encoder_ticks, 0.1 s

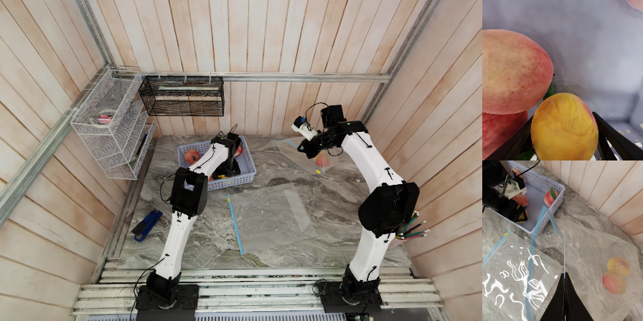R joints 8 111 111 -58 -21 -31, 468 -181 235, 42 43 -80, 70 -71 0, 1. L joints -22 143 127 -68 -5 -36, 476 124 41, 14 4 -99, 24 -97 -1, 76. Camera -117 72 882, 63 -2 -77, -2 -100 1
2142,3313,3306,1386,1810,1693,1,1795,3672,3493,1276,1994,1640,76

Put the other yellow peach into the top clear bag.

2142,3313,3306,1386,1810,1693,0,1802,3666,3483,1277,2006,1640,67
